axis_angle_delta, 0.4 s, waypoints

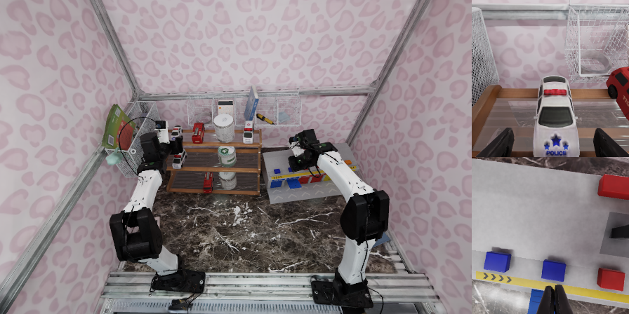R 464 -165 182, 45 17 -87, 34 -94 -1, 0. L 493 388 317, 97 -1 -25, 0 -100 2, 71. Camera -133 25 898, 66 9 -74, 8 -100 -5

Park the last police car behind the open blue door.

right position: 0.0 0.0 1.4; rotation: 0.23 -0.97 0.00 1.7
left position: 0.9 0.0 -0.6; rotation: 0.34 -0.73 0.59 1.5; gripper: 6.0
